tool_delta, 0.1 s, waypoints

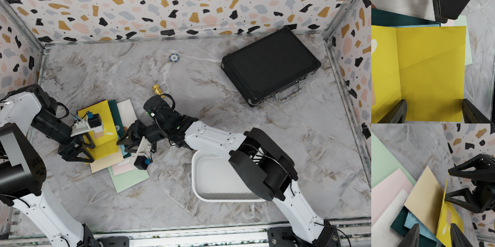R -191 768 238, -88 42 -24, -48 -82 32, 35. L -297 778 220, 57 75 -33, 23 -53 -82, 62. Camera 828, 0 93 38, 100 0 0

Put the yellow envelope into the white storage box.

R500502509500499504501 L488488516500493500498
